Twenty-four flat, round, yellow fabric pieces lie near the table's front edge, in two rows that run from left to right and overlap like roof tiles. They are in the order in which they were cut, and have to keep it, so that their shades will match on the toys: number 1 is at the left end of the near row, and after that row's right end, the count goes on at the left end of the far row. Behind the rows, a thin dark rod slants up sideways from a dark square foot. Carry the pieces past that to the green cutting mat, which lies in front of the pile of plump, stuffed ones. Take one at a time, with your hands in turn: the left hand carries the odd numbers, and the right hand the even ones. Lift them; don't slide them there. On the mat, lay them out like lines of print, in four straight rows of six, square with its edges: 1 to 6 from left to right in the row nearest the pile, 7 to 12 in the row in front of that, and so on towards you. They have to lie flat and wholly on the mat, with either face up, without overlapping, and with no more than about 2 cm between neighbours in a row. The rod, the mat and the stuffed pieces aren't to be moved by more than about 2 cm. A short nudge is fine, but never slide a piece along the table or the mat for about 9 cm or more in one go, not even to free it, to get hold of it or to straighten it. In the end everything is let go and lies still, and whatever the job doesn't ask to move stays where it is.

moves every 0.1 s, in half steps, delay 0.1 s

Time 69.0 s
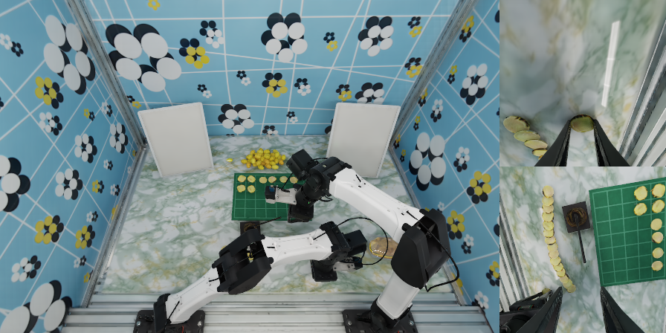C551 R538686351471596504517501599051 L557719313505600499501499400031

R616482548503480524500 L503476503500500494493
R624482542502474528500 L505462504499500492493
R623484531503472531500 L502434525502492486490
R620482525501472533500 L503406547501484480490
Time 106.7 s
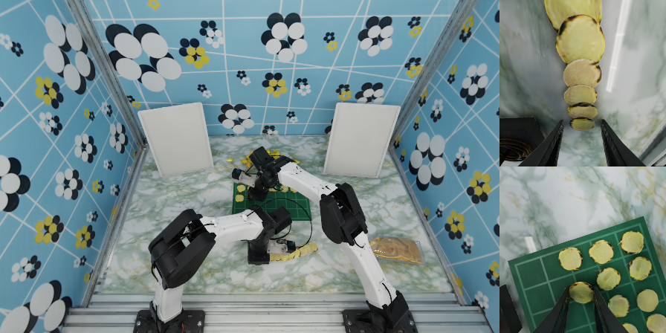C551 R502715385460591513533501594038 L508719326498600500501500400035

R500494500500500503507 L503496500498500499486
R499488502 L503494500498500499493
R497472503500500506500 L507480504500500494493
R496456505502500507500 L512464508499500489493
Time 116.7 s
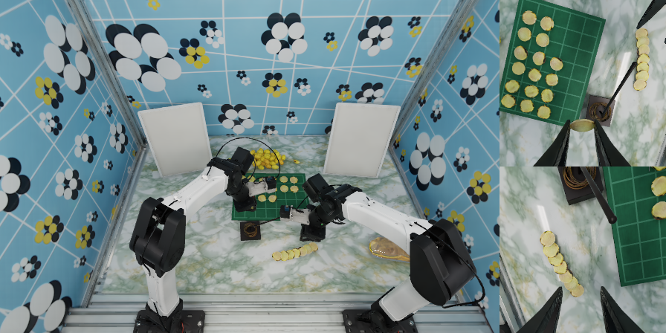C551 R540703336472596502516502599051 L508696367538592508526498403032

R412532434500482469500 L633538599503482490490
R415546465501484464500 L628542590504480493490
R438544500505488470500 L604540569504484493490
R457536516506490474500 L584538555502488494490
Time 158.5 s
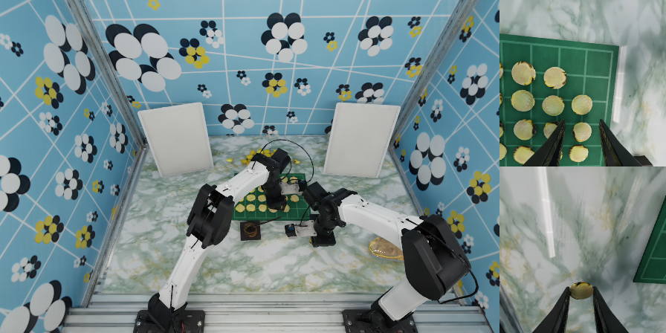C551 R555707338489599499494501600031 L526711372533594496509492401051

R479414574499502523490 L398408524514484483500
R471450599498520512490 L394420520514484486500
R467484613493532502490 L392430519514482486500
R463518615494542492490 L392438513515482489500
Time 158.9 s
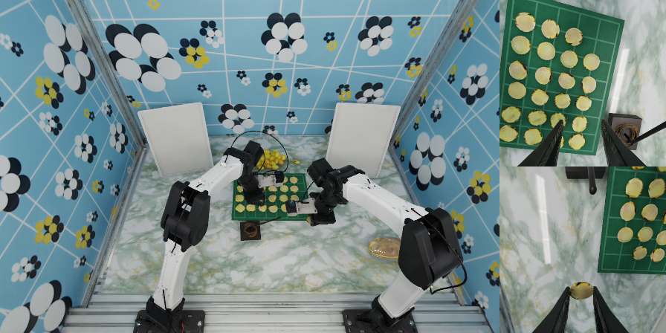C551 R551699354482598501500499600031 L506703374536593501521493402051

R462538617494548485490 L391442508513482490500
R470548595497546479490 L398444506515484492500
R477550577497544476490 L404448502515486492500
R487540537497530479490 L415454499514488493500
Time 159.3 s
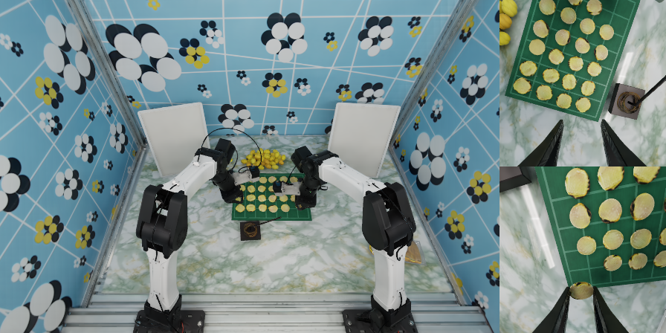C551 R545710372492600500522502598031 L487699374537593507533494406051

R500528513499518486490 L423458495512490495500
R507514498501510490490 L437462497512494495500
R508508499501506493490 L449466496512496495500
R503502503 L473468498512500495500
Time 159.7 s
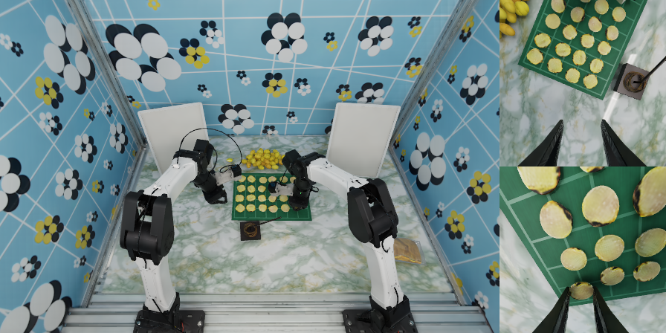C551 R546716372499600499530501596031 L474698372537593510540494409051

L490470499511502496500
R499498504 L502470504511504496500
R497496503 L505470504511504496500
R497496503 L505470504510502495500
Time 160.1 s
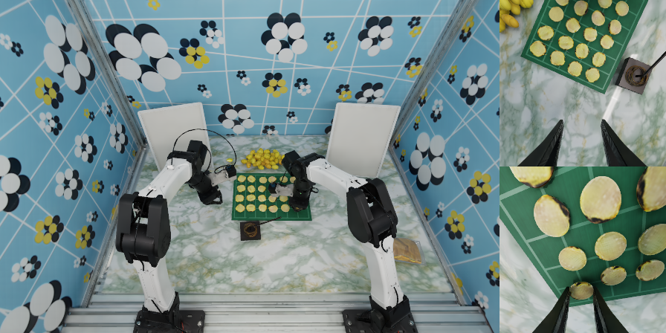C551 R546716372500600499530501595031 L473697372536593510540494409051

R497496503 L505470504510502495500
R497496503 L505472504510502495500
R497496503 L502480504508502496500
R497496503 L502492504
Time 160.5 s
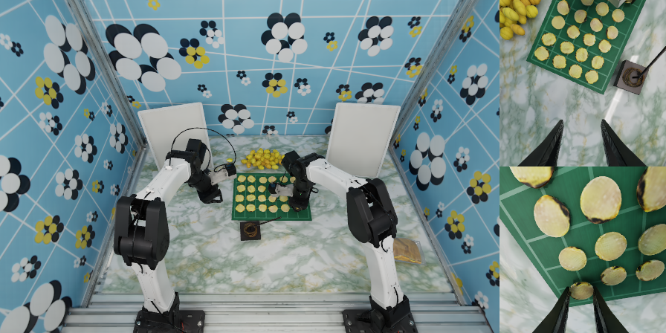C551 R546716372500600499530501595031 L474693372539591514539498408051

R497496503
R499496504 L499506502
R499496504 L497506500
R500496503 L497506500
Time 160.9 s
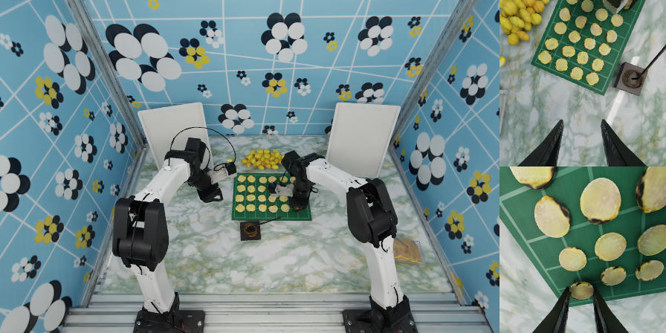C551 R546716373500600500530500595031 L474693373539591515539498408051

L497504500
L498504499
hold
hold
hold
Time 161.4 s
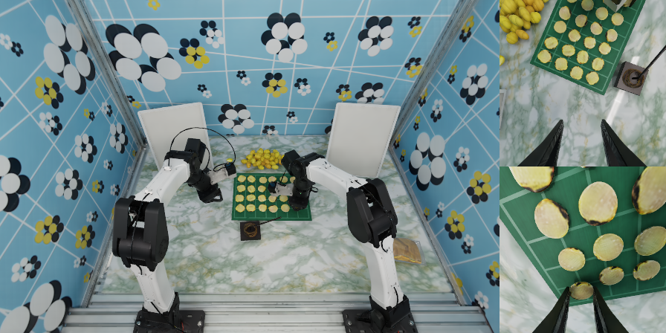C551 R545716373500600500530500595031 L474694373539591515539498408051

hold
R500500500500500500514
R500500500500500500511
R500494500502500501507
R499488502
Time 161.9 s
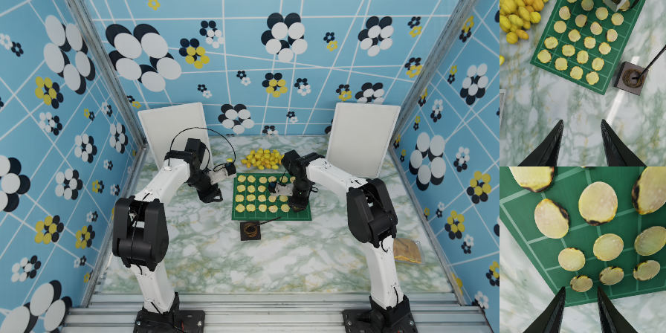C551 R545716373500600500530500595042 L474694373539591515539498408051

R498470506502500507500
R495454509502500510500
R519438508506502518500
R543430502508504525500
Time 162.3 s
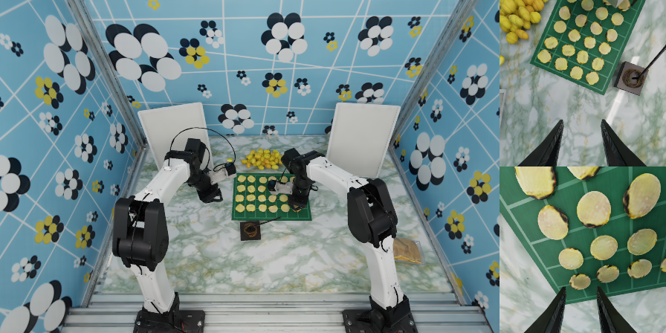C551 R545713374497600501530500595041 L474694373539591515539498408051

R581420497510508535510
R598412499518510541510
R599416500521510546506
R592426499524506546500
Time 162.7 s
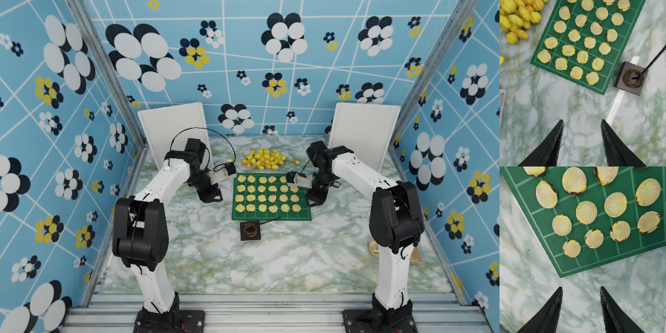C551 R563703373483598505540502592051 L474694373539591515539498408051

R574442497524502543500
R558450497523500541500
R524462497520496530500
R497470500514494520500
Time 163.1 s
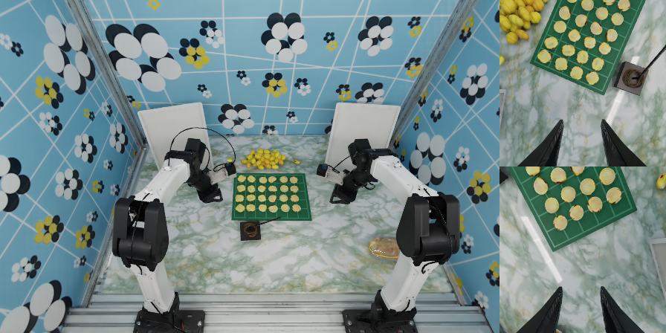C551 R578697373468594513546504589051 L474694373539591515539498408051

R480478502512490513500
R480482499509492511500
R483482499509494508500
R486484498508496506500
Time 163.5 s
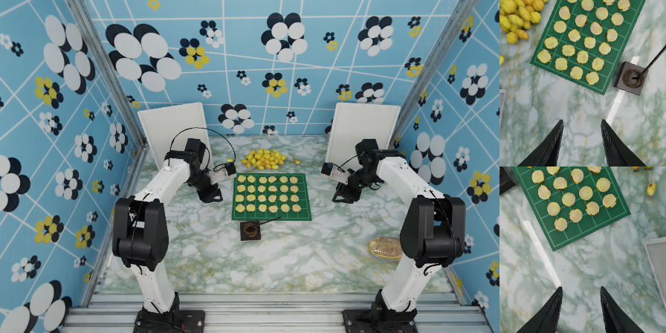C551 R577696373464592514544503590051 L474694373539591515539498408051

R488484498506496505500
R493488499505498504500
R497494500
hold
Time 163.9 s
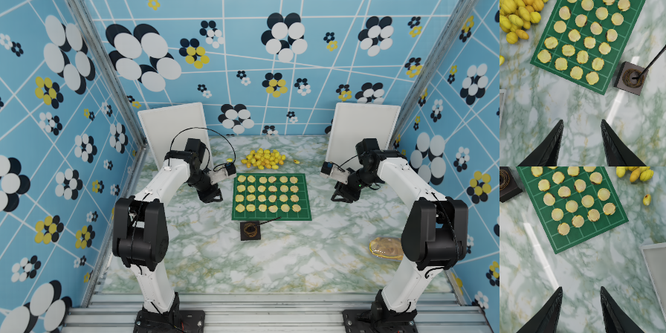C551 R576694373462591516543502590051 L474694373539591515539498408051

hold
hold
hold
hold
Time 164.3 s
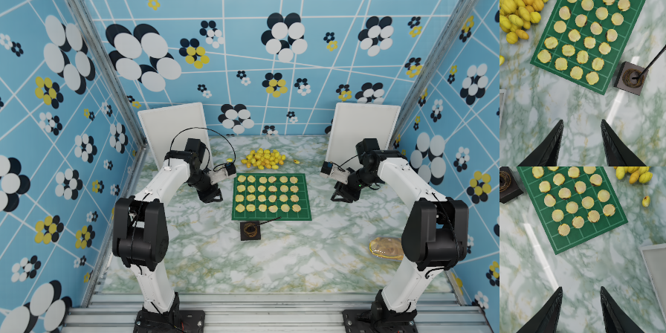C551 R575694373462591516542502591051 L474694373539591515539498408051

hold
hold
hold
hold
